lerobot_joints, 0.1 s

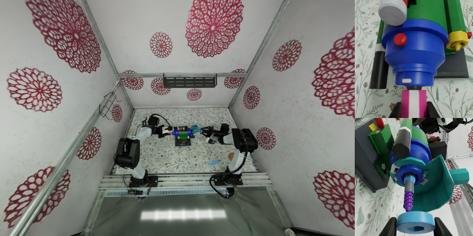R joints -4 112 38 56 -77 -96, 359 -161 113, 28 96 -6, 18 1 98, 39. L joints -11 95 59 -25 39 72, 346 130 111, 25 -69 -67, -95 -5 -31, 26. Camera -137 65 878, 65 -1 -76, -2 -100 0
{"right_j1.pos": -3.8, "right_j2.pos": 112.0, "right_j3.pos": 38.0, "right_j4.pos": 56.0, "right_j5.pos": -76.6, "right_j6.pos": -95.6, "right_grip.pos": 42, "left_j1.pos": -10.6, "left_j2.pos": 94.7, "left_j3.pos": 59.0, "left_j4.pos": -25.1, "left_j5.pos": 39.0, "left_j6.pos": 72.1, "left_grip.pos": 28}

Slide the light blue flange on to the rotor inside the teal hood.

{"right_j1.pos": -3.6, "right_j2.pos": 113.8, "right_j3.pos": 37.9, "right_j4.pos": 57.8, "right_j5.pos": -77.5, "right_j6.pos": -94.9, "right_grip.pos": 0, "left_j1.pos": -10.6, "left_j2.pos": 94.7, "left_j3.pos": 59.0, "left_j4.pos": -25.1, "left_j5.pos": 39.0, "left_j6.pos": 72.1, "left_grip.pos": 0}
